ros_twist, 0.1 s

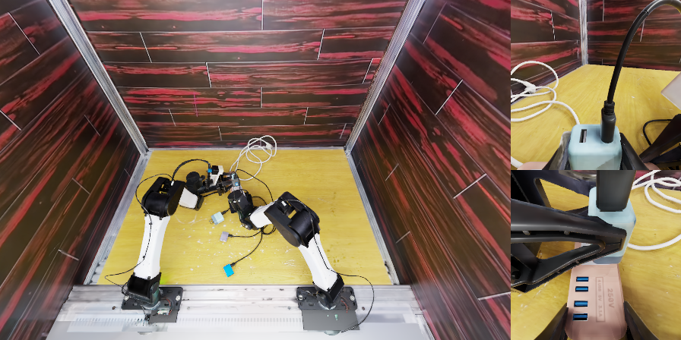R 416 28 27, 82 26 -51, 30 -95 0, 48. L 475 43 81, 31 -95 3, -95 -31 0, 41. Camera -128 -64 891, 63 1 -78, 0 -100 -1

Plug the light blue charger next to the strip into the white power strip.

right_twist: {linear: {x: 0.000, y: 0.000, z: 0.000}, angular: {x: 0.00, y: 0.00, z: 0.00}}
right_gripper: {position: 0.004}
left_twist: {linear: {x: 0.004, y: 0.000, z: -0.003}, angular: {x: 0.00, y: 0.00, z: 0.00}}
left_gripper: {position: 0.000}
